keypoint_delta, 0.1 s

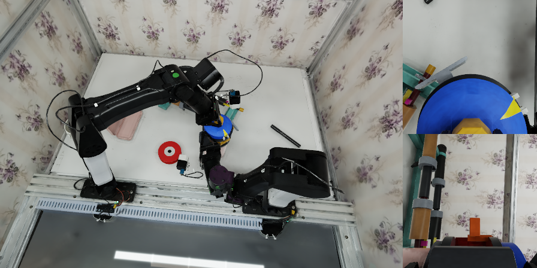R 26 683 364, -24 0 97, -1 -100 0, 76. L 70 611 404, 56 83 -1, 3 -3 -100, 30. Camera 839, 2 87 50, 100 -2 0

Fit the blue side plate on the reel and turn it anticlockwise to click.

R496499501496505499497496500 L500501500498502510499502486
